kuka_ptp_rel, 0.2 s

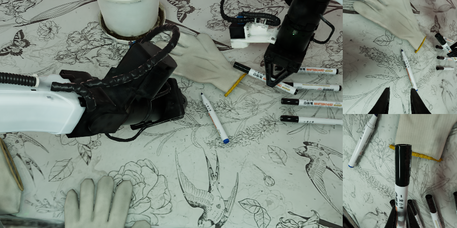R joints 14 127 105 -80 -12 -54, 361 -173 68, -25 16 -96, 88 -37 -29, 12. L joints -50 89 46 -4 -7 -58, 276 17 88, 52 -43 -73, 5 -84 54, 28. Camera -108 -5 703, 51 4 -86, 7 -100 0

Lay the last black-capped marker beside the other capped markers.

R: PTP_REL {A1 -2.14, A2 3.31, A3 5.58, A4 -1.07, A5 2.46, A6 -5.55}
R: GRIP(0.0)
L: PTP_REL {A1 1.26, A2 1.08, A3 2.66, A4 -5.09, A5 0.92, A6 7.97}
